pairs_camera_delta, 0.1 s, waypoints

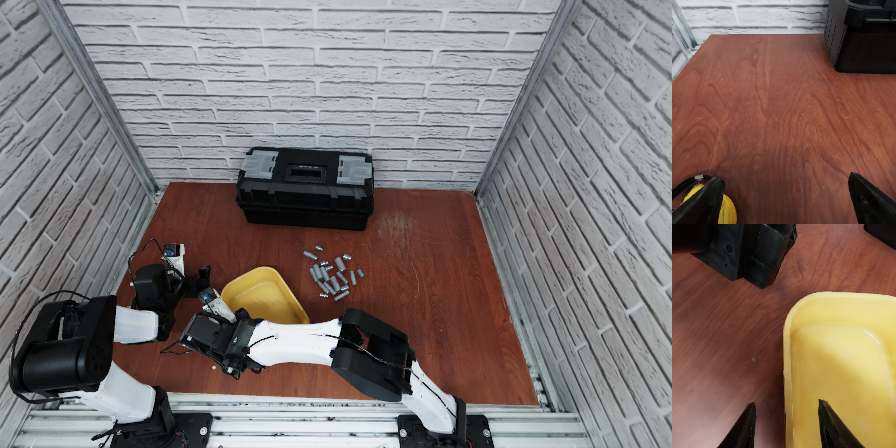R -255 239 833, -32 -4 95, 82 -51 26, 45. L -401 125 943, 0 -39 92, 100 1 0, 93. Camera 885, 2 -63 -78

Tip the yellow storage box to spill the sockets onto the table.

R: position x=+41 y=-45 z=-40 rotation rx=-0.5 ry=-0.7 rz=+0.1 grip=+1 | L: position x=+0 y=+0 z=+0
